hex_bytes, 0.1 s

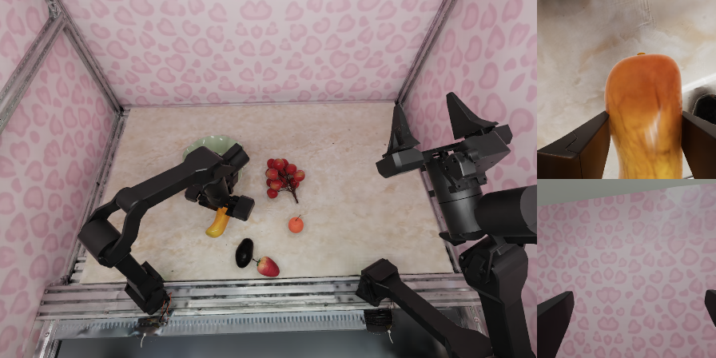R 237 332 335, -26 -38 89, 96 0 28, 86. L -136 790 382, 1 100 0, 93 -1 -38, 36. Camera 901, 0 85 53, 100 0 0

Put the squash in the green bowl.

8008008008008008000008A37C67EE8148277EDB75
